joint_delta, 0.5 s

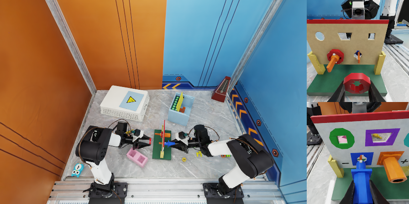R joints 24 93 24 34 -58 -29, 225 -50 86, 6 95 -31, 100 -7 -2, 24. L joints -11 102 31 19 81 51, 239 94 89, -7 -99 -13, -100 7 0, 37. Camera -127 61 900, 64 0 -77, 0 -100 0

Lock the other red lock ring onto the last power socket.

R517512510524515521476 L500500500500500500463
